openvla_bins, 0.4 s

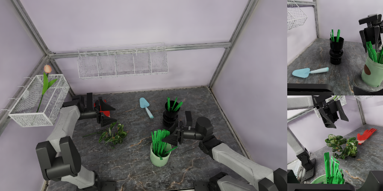R 107 218 710, -98 -4 21, 21 -40 89, 43. L -162 107 754, 95 -9 29, 27 71 -65, 74. Camera 858, -2 -66 -75

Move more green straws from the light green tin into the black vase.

127 128 128 128 128 128 151 128 128 128 128 128 128 254
